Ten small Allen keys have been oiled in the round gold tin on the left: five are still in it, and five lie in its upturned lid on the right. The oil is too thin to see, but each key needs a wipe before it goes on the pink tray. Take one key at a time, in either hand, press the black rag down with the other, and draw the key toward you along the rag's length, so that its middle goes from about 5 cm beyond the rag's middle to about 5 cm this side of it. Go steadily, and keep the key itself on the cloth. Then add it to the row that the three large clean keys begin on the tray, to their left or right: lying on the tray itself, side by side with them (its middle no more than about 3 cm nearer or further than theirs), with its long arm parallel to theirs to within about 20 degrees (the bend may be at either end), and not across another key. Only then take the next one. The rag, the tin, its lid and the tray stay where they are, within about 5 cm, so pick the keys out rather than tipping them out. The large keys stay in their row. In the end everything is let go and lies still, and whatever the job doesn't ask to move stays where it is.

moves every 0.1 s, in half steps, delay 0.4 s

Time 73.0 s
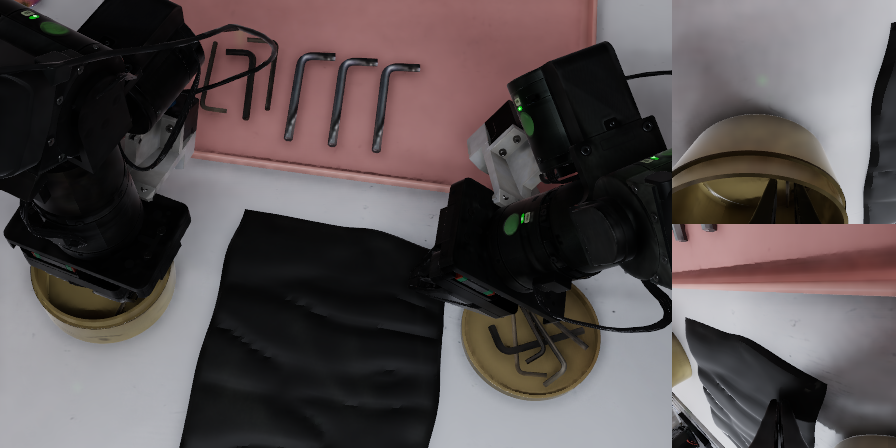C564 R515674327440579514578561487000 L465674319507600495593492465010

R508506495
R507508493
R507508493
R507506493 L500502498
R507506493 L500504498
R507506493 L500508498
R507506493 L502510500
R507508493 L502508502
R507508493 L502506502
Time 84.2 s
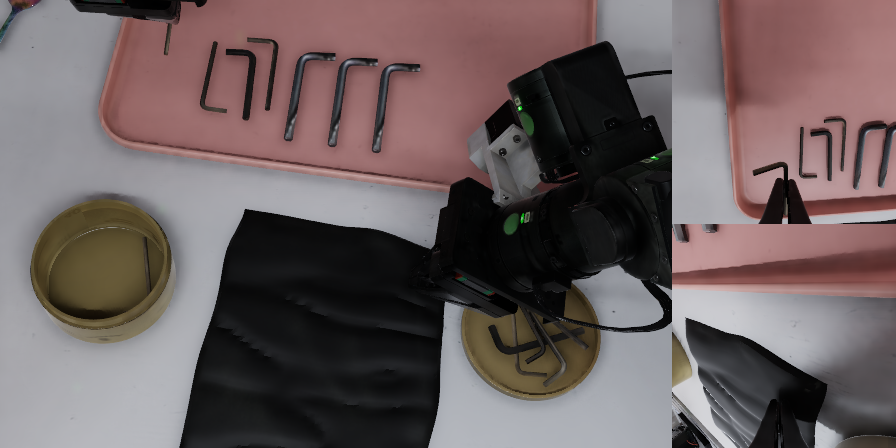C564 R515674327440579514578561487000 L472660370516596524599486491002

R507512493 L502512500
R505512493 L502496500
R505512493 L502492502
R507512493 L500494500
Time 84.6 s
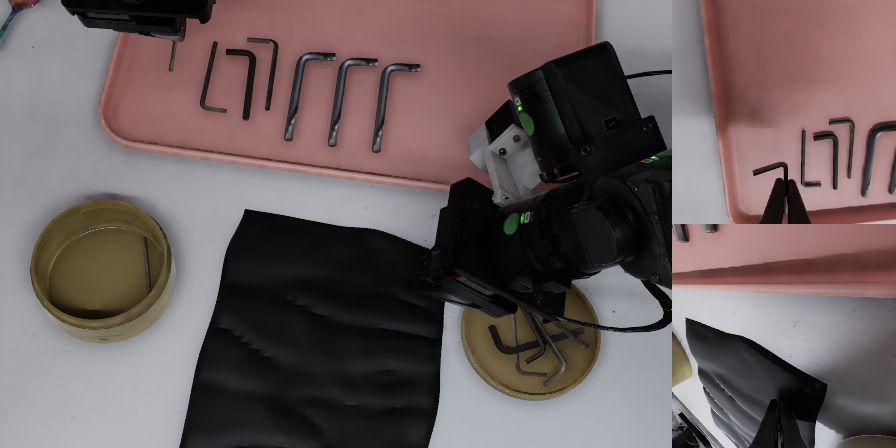C564 R515674327440579514578561487000 L472666369516597520598486489002

R507512493 L500494500
R507512493 L500494500
R507512493 L500494500
R507512493 L500494500
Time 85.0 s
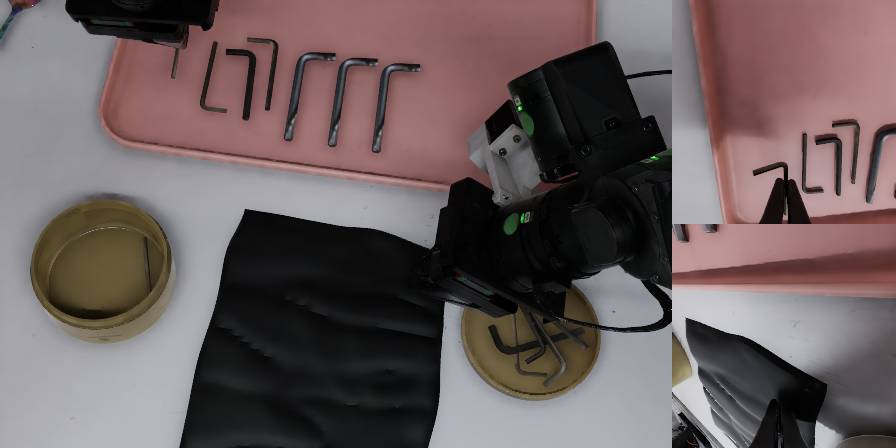C564 R515674327440579514578561487000 L472667369516597519598486489002

R507512493 L500494500
R507512493 L500494500
R507512493 L500494500
R507512493 L502500500
R507512493 L504506502
R507512493 L506518503
R507512493 L508530503
R507512493 L506536503
R507512493 L504540502
R507512493 L502532502
R507512493 L502526502
R507512493 L502524500
R507512493 L502524498
R507512493 L502524498496500500514
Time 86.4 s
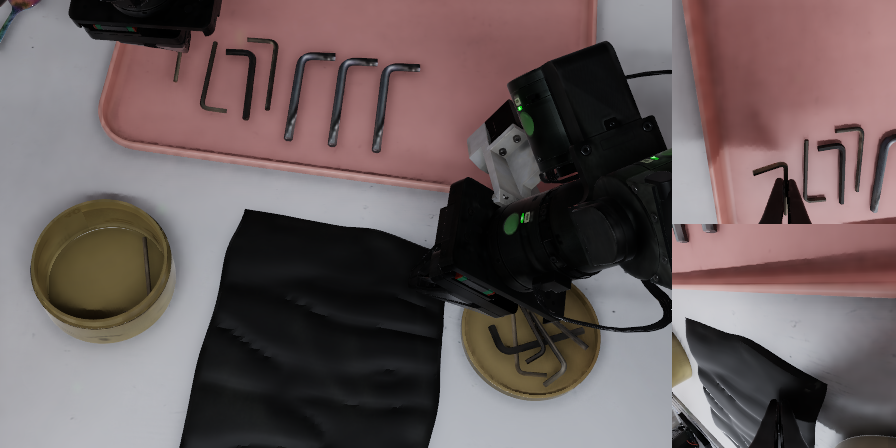C564 R515674327440579514578561487000 L472669370517597520598485489002

R507512493 L502524496496500502510
R507512493 L502522496496500502506
R507512493 L502518496
R505512493 L500510498
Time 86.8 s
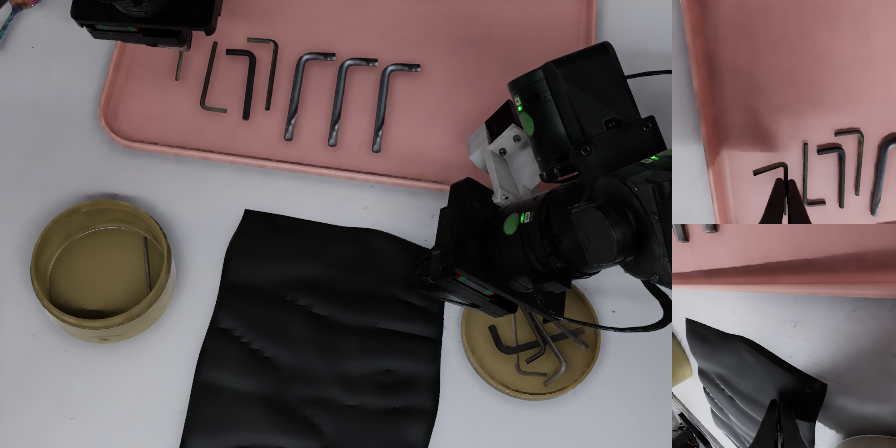C564 R515674327440579514578561487000 L473670370517596521598485489002

R505512493
R507512493
R507512493 L502492500
R507512493 L502486500
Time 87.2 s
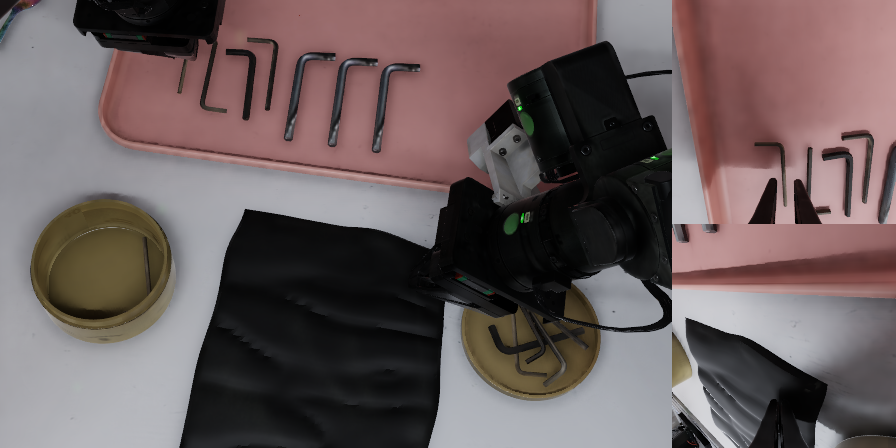C564 R515674327440579514578561487000 L473673370516597519598486489011

R507512493 L502466500
R507512493 L502446500
R507512493 L502424498
R507512493 L499414490
R507512493 L492426455494496499500
R507512493 L487436423490492499500
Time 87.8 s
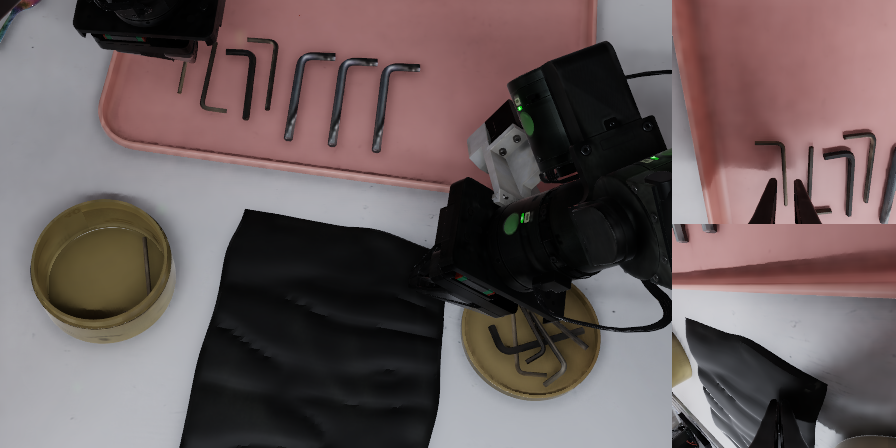C564 R515674327440579514578561487000 L472672370516597519598486489011

R507512493 L480448375483484496500
R507512493 L480440353487478493500
R507512493 L482440337491472487500
R505512493 L488446338492468485500
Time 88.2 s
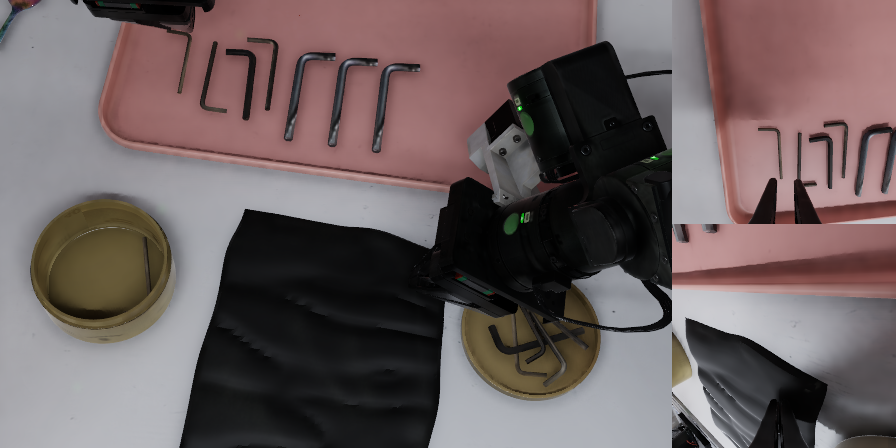C564 R515674327440579514578561487000 L472664369516597518599486490011

R507512493 L492466352494466482500
R507512493 L493484368494468482500
R507512493 L499498410496474484500
R507512491 L503504445499480486500
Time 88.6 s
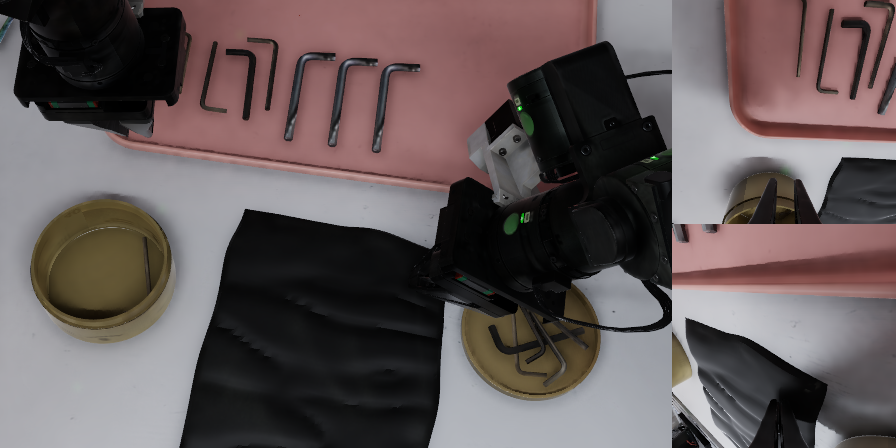C564 R515674327440579514578561487000 L466660338514599505599486504011

R507512493 L510496483505488489500
R507512493 L510490497505494491500
R507512493 L510480503507496493500
R505512493 L508476503507498493500
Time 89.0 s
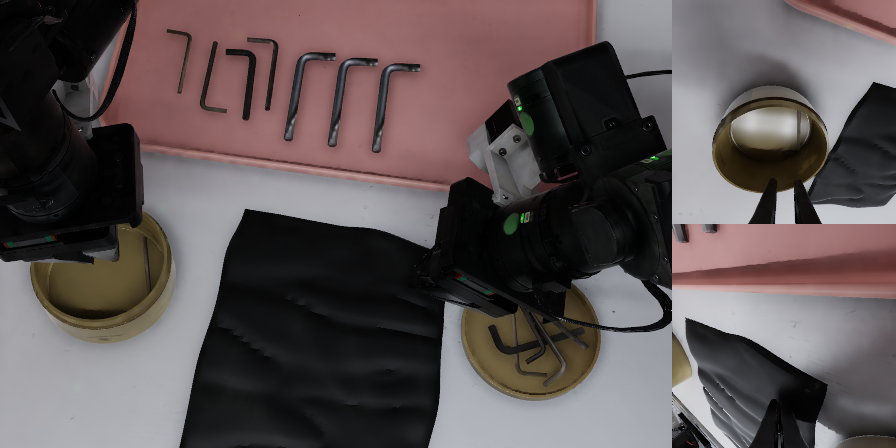C564 R515674327440579514578561487000 L464662320517599502597483517011

R505512491 L506478499505500493500
R507512493 L504478498506500495500
R507512493 L504480496
R507512493 L502488496
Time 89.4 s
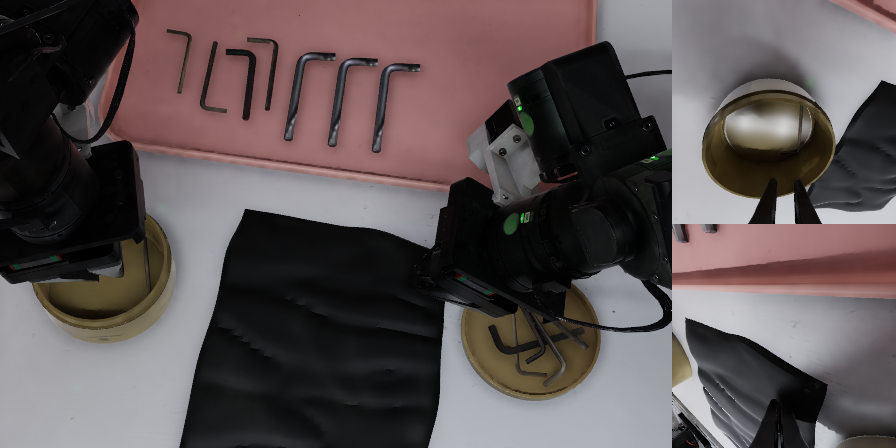C564 R515674327440579514578561487000 L464664319519598502596481521011

R507512491 L500498496
R507512493 L498502496
R507512493 L498504496
R507512493 L498502496
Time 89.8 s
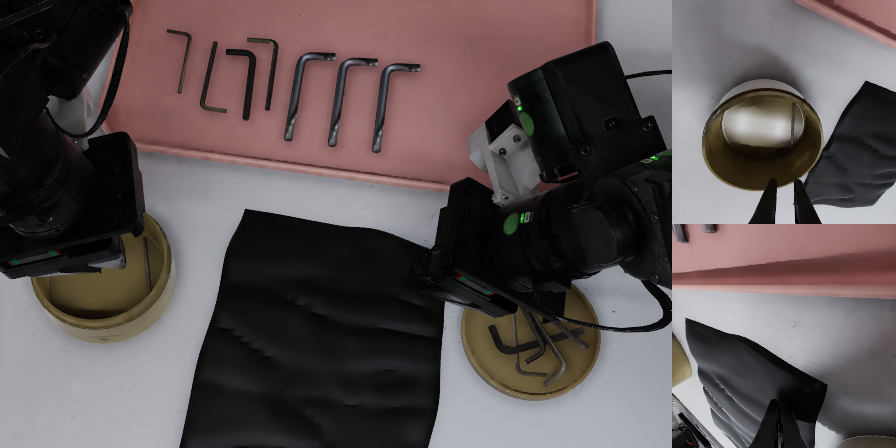C564 R515674327440579514578561487000 L465661319521598506596478520011

R507512493 L498502498
R507512493
R505512493
R507512491
R507512493
R507512493 L503512508
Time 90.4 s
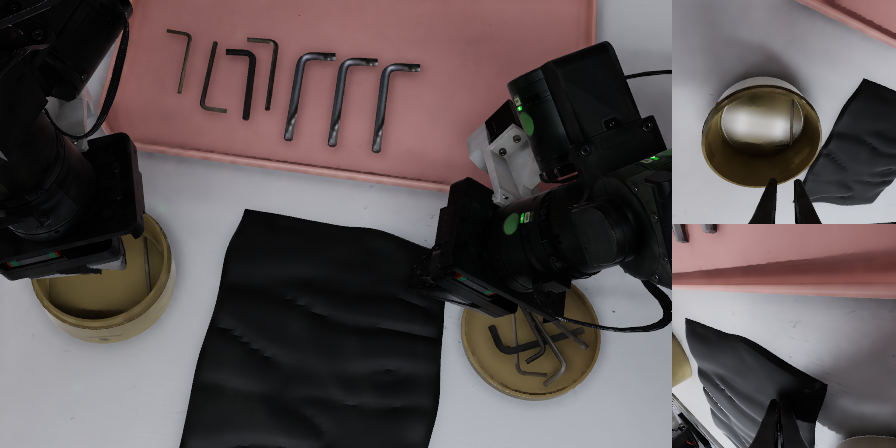C564 R515674327440579514578561487000 L465660319521598505596478520011

R507512493 L507522513500500498500
R507512493 L512544523
R507512493 L519562532500500496500
R507512491 L519566530
R507512491 L518562524
R507512493 L516544519
R507512493 L514534517
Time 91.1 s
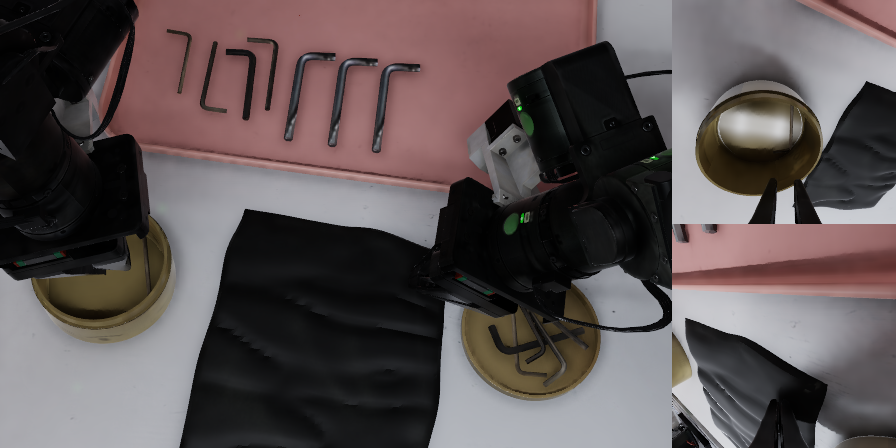C564 R515674327440579514578561487000 L466663320521598504596479520011

R507512493 L511524513
R505512491 L509518509
R505512491 L507514505
R507512493 L504512502
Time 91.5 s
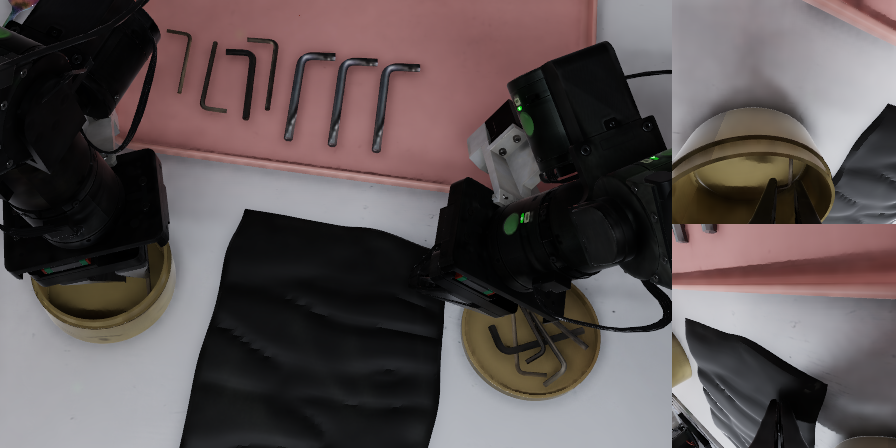C564 R515674327440579514578561487000 L468672322521598504595478521011

R507512493 L504512502
R507512493 L504510500
R507512493 L502506500
R507512493
